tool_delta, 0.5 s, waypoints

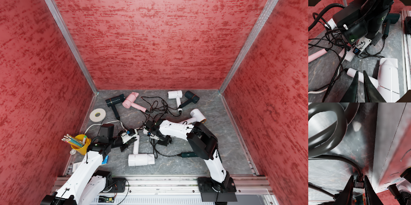R 86 855 348, 29 95 13, 26 -21 94, 24. L -115 737 308, 74 56 38, 39 10 -91, 13. Camera 877, 0 78 62, 100 0 0

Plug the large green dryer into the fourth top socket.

R500502507500502501501 L500500500500500500499
